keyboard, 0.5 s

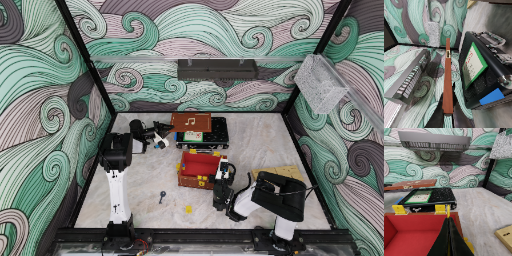R 130 730 420, 14 1 99, 99 0 -14, 3. L -108 732 630, 96 -2 29, 4 100 -8, 12. Camera 871, 0 76 65, 100 0 0

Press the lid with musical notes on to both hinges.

R> x3 L> x12
